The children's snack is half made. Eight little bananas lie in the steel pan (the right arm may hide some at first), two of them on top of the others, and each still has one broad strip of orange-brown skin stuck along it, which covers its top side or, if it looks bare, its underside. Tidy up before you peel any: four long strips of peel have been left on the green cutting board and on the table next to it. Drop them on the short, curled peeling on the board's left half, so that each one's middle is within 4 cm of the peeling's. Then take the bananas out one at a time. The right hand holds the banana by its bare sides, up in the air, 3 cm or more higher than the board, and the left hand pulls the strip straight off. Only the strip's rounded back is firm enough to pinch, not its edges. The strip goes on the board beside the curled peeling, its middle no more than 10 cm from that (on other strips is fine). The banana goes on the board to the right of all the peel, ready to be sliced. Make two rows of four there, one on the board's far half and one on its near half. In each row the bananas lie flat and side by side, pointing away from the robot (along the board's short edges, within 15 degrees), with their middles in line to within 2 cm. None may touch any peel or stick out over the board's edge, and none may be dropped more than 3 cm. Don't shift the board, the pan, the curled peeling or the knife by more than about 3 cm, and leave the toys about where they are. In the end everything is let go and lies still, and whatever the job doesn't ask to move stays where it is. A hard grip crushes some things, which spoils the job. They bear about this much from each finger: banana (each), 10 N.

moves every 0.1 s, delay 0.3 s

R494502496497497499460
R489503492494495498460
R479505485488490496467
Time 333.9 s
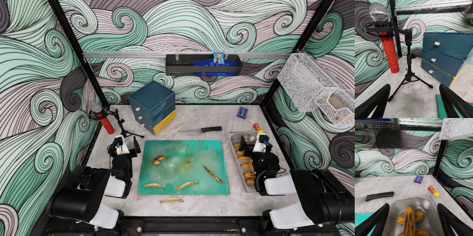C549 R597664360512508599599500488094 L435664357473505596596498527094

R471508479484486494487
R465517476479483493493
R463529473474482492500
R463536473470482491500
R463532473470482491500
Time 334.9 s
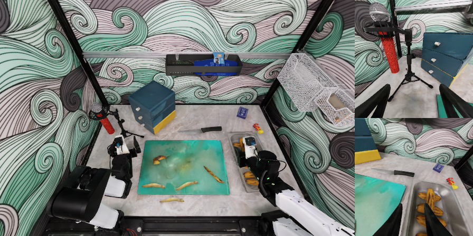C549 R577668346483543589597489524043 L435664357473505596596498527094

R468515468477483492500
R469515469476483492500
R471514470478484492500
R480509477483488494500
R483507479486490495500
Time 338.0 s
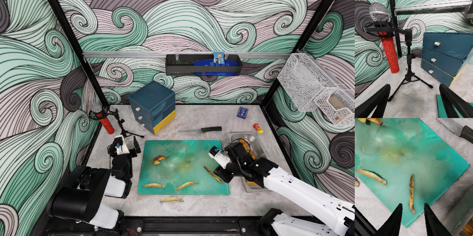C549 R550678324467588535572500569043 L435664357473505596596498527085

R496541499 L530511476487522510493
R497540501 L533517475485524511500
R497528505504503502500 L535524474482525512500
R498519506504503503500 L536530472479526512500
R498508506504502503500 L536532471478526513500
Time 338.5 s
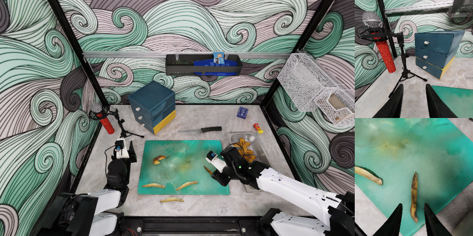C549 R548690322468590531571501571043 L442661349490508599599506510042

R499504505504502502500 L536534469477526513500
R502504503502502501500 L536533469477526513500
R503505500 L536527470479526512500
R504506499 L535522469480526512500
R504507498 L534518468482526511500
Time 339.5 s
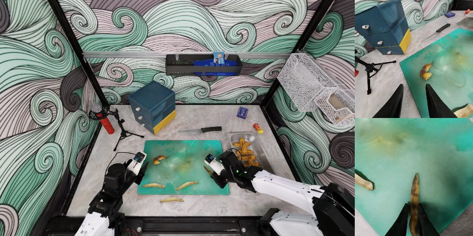C549 R547695323466588535572500570008 L465672328537547580582523448042

R501501499500500500493 L528509466486524510500
R499493499 L528507467486524509500
R497485500 L527506467487524509500
R488473503499498500493 L525504470488522508500
R479462506500496500493 L524502472489520507500
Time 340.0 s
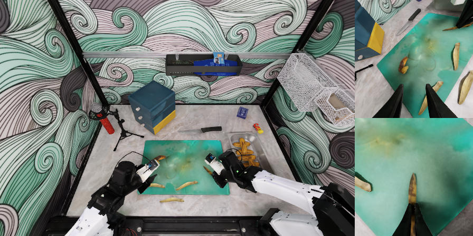C549 R547695324467587535572500569008 L476676318550564559562522425042

R475458509501495501493 L519500477491516505500
R471469509500495500493 L518499479492516505500
R469482508498495498493 L518498478492516505500
R466489508497495497493 L519498479492516504500
R463491511499495498493 L519498479492515504500
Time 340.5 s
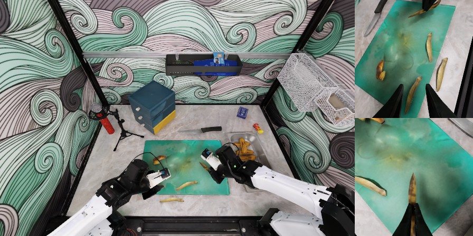C549 R541685326464586535570500572008 L484679308553577535539515409042

R461490513500495500493 L518498479492515504500
R458492515500495500493 L519498478492515504500
R470492511500497500493 L514495484494511501500
R469492511501497500493 L510496487494509501500
R466492512501497500493 L508496488495508501500
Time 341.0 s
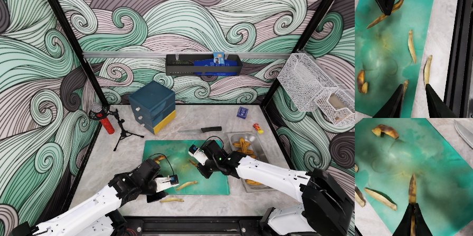C549 R525683330463588530564501577008 L492682300550585515518507402042

R457492516501495500493 L511496487494509501500
R468493512501496500493 L509495489496508500500
R470494510500496500493 L506494492497505499500
R468494510500496499493 L504493494498503498500
R457494514500495500493 L504493495498503498500
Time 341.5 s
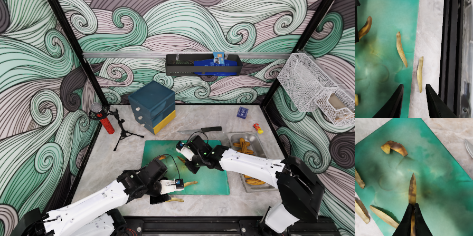C549 R513683335461588529560501580008 L494683297548587507510502401042

R468494509500496500493 L504493495498503498500
R470495507500496499493 L504493495498503498500
R469496508500495498493 L503494496
R458495512500494499493 L502496497
R469497508500495499493 L500498498
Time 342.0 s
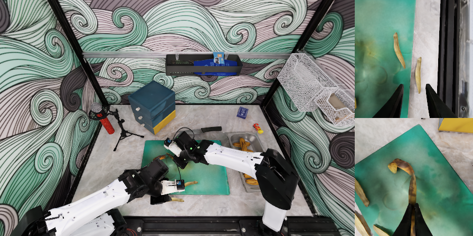C549 R500683339459587527557501582008 L495682296548587505508501400042

R472499506499495498493
R470500507499494498493
R465500509500494498493
R472508505500494498493
R482516500499494497493
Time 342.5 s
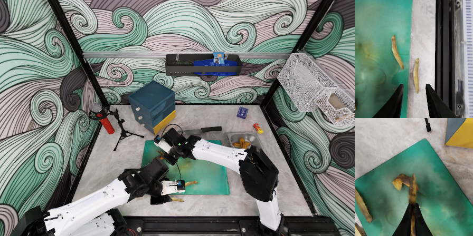C549 R487683344458587526554501584008 L495681295549587502506499400042

R491518499499496497493
R494516499499497498493
R495507499500497500493
R494501500501497501493
R494499499501497501525
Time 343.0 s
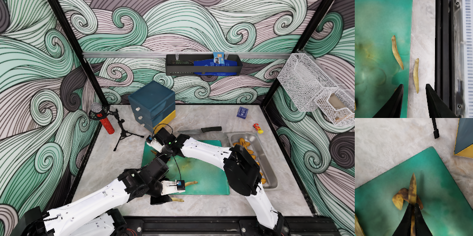C549 R479690346460588524551500586008 L496681295549587502506500400042

R496500499500497500525
R497501498500497500519
R497501498500497500500
R497501498
R497501498
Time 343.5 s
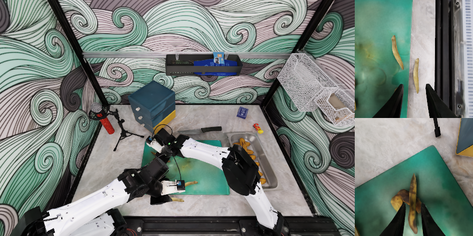C549 R478690347459588524551500586031 L496681295549587502506500400042

R499492499
R501484500
R502478501
R503479501
R506479501
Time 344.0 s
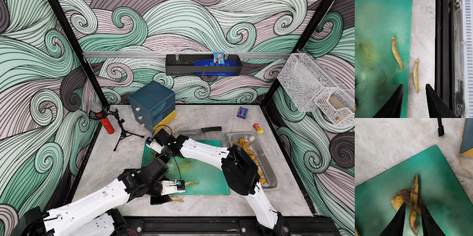C549 R478690346459588523549500587031 L496681295549587502506500400042

R507478500
R507475501
R507472502
R507468503502501502500
R506465503502501503500
